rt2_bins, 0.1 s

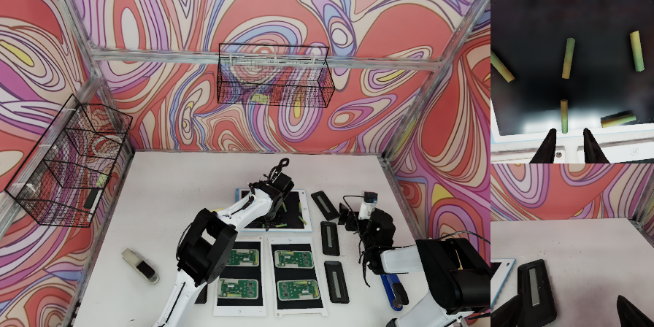R 413 -308 95, 94 -5 -33, -6 -100 -2, 91. L 396 1 46, 26 -6 -96, -9 -100 3, 24. Camera -87 114 894, 66 -4 -75, -3 -100 3

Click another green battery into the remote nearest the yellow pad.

0 128 128 128 128 128 128 0 128 128 128 128 128 128 183
